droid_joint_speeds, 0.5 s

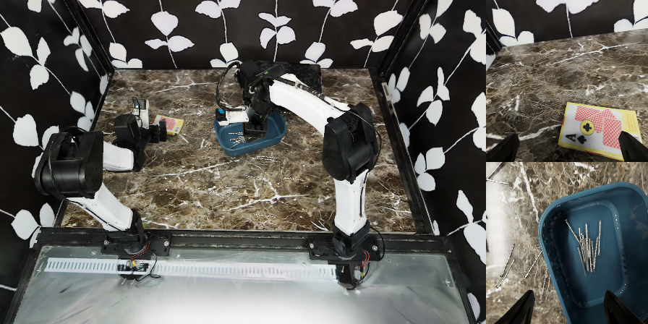R joints 38 113 100 -64 -7 -57, 331 -23 131, 11 25 -96, 99 6 13, 63. L joints 4 92 25 45 1 9, 403 324 80, 92 4 -40, -1 -99 -12, 95. Camera -193 -35 842, 50 3 -87, 3 -100 -2

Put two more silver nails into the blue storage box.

[0.21, 0.00, -0.60, 0.22, 0.15, 0.51, 0.33, 0.00, 0.00, 0.00, 0.00, 0.00, 0.00, 0.00]
